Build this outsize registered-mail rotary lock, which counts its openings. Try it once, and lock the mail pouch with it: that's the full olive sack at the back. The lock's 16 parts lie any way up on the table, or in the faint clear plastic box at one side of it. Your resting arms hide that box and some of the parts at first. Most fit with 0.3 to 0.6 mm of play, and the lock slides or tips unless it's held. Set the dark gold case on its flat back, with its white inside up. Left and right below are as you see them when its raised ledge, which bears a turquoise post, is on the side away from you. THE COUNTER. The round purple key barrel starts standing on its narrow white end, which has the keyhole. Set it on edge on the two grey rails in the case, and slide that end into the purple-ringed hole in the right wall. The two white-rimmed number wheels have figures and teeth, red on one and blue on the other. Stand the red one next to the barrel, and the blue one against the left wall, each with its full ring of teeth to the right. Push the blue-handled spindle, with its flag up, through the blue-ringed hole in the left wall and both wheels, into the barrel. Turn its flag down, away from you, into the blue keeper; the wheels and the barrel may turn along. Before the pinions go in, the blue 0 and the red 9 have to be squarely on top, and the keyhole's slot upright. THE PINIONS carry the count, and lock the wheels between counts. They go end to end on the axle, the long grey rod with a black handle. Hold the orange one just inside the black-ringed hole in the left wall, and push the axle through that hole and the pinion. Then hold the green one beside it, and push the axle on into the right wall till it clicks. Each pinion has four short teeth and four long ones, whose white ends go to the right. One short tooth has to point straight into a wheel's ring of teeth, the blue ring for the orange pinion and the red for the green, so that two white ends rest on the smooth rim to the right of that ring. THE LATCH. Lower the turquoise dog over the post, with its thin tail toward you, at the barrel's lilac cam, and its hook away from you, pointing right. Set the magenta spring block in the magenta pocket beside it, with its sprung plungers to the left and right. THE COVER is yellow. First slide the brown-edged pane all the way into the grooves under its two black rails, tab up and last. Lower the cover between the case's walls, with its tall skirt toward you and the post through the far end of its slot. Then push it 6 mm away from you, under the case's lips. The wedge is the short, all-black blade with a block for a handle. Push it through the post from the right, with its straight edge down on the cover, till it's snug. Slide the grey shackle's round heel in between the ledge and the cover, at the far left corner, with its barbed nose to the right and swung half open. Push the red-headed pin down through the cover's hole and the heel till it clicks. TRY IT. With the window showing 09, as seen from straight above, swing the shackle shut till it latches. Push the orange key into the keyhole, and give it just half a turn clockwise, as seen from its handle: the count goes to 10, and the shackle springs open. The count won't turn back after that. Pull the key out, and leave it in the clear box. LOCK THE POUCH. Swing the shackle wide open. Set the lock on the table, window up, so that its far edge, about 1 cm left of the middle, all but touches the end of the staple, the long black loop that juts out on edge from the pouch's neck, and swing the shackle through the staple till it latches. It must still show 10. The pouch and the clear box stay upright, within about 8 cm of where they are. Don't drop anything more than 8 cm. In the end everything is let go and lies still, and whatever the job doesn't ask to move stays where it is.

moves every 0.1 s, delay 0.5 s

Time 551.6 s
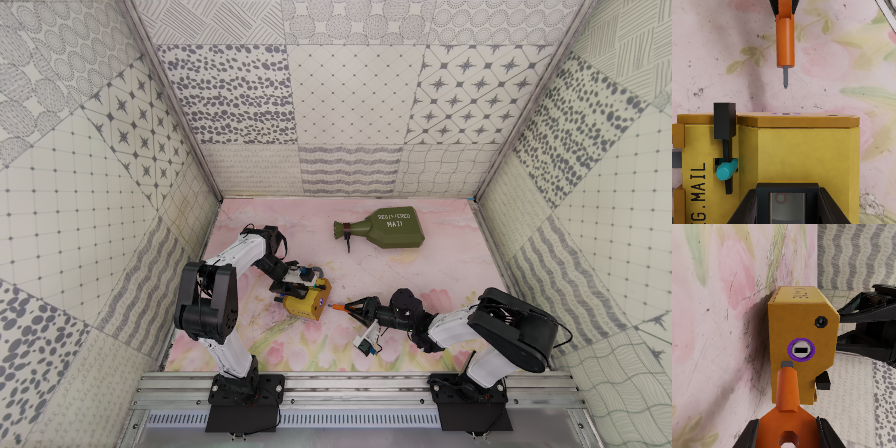C551 R506702327410532530470405512034 L473700339560577478467499406034

R496492501502500503490
R496493501502500503490
R496494500502500503490
R497495500
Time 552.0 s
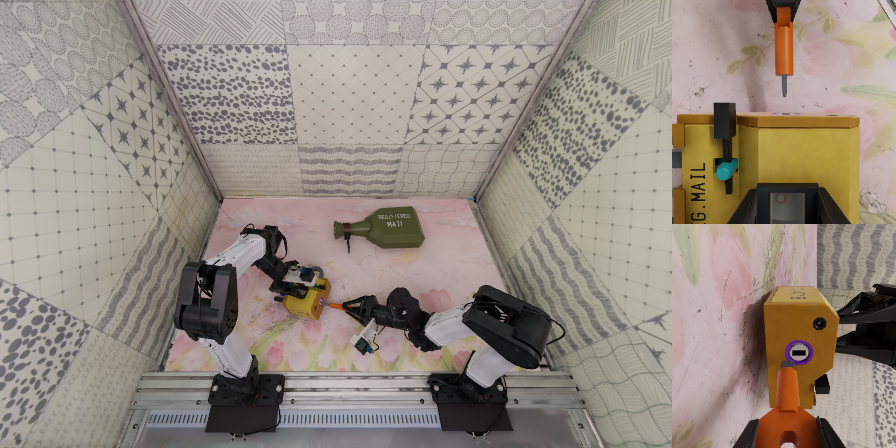C551 R505702328410532531470405512034 L473700339560577478466500406034

R499497500
R500498501
hold
hold
